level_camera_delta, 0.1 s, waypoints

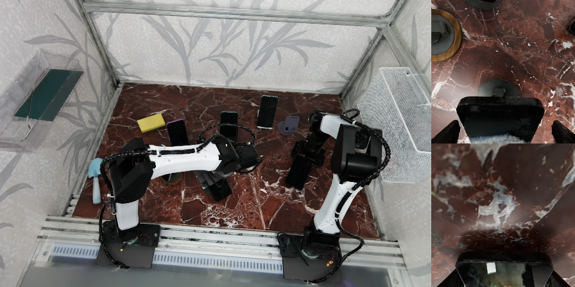R 370 880 482, -6 99 -11, 88 0 -48, 72. L 2 787 398, -18 91 39, 84 -7 54, 91. Camera 898, 1 84 55, 100 -1 0

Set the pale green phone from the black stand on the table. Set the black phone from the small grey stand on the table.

R500500499500499500459 L498506502500499502501
